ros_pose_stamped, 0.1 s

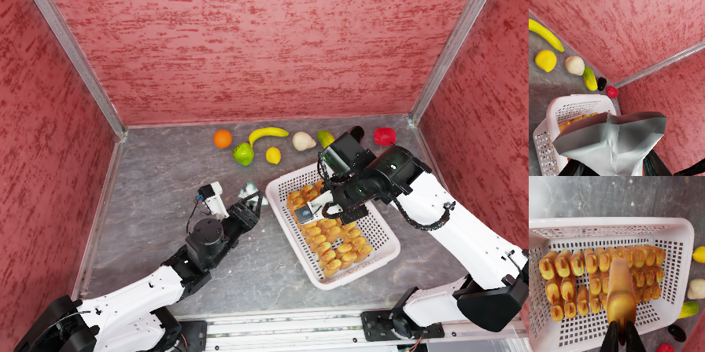R 225 -113 247, 23 23 -95, 89 35 30, 5. L 276 63 223, 82 -56 -9, -21 -44 87, 41. Camera -107 44 890, 56 -1 -83, -5 -100 -2
right_pose: {position: {x: 0.2247, y: -0.1134, z: 0.2474}, orientation: {x: 0.547, y: 0.821, z: 0.160, w: 0.033}}
right_gripper: {position: 0.0052}
left_pose: {position: {x: 0.2762, y: 0.0628, z: 0.2228}, orientation: {x: 0.718, y: 0.170, z: 0.455, w: 0.499}}
left_gripper: {position: 0.0408}

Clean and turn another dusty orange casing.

right_pose: {position: {x: 0.2065, y: -0.1513, z: 0.2274}, orientation: {x: 0.611, y: 0.783, z: 0.115, w: 0.023}}
right_gripper: {position: 0.0000}
left_pose: {position: {x: 0.2765, y: 0.0631, z: 0.2229}, orientation: {x: 0.717, y: 0.171, z: 0.455, w: 0.499}}
left_gripper: {position: 0.0300}
